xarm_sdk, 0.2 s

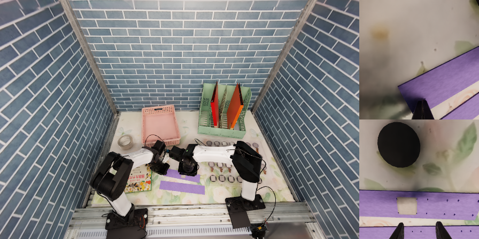R 180 -19 44, -1 2 -100, -26 -96 -2, 35. L 211 108 15, -10 -33 -94, -55 -76 33, 0. Camera -139 68 891, 66 -8 -75, -11 -99 1
right.set_servo_cartesian([180.3, -19.2, 44.1, -178.9, 0.8, -15.3])
right.set_gripper_position(329)
left.set_servo_cartesian([211.4, 107.8, 15.2, 160.6, -6.4, -33.7])
left.set_gripper_position(0)

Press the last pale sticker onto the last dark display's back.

right.set_servo_cartesian([186.3, -3.4, 38.9, -179.0, -0.2, -16.0])
right.set_gripper_position(332)
left.set_servo_cartesian([210.8, 110.4, 9.2, 161.4, -5.3, -33.7])
